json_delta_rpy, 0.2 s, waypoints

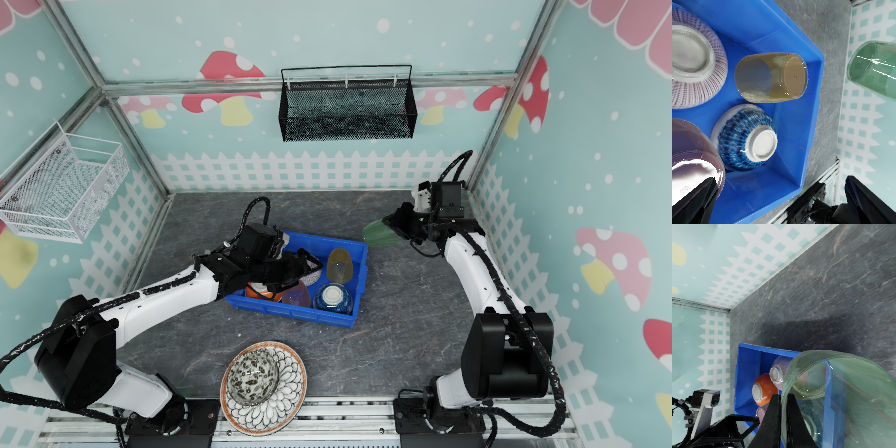R 400 -207 242, 59 58 -56, -6 -67 -74, 4. L 294 4 163, 31 -68 -66, 4 -69 73, 92. Camera -129 -76 880, 63 0 -77, -1 -100 -1

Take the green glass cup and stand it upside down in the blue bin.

{"right": {"position": {"x": -15.7, "y": 24.5, "z": 29.0}, "rotation": {"roll": 11.7, "pitch": -3.3, "yaw": 3.4}, "grip": 0.00}, "left": {"position": {"x": 14.4, "y": 3.0, "z": 40.8}, "rotation": {"roll": -12.2, "pitch": -2.7, "yaw": 3.2}}}
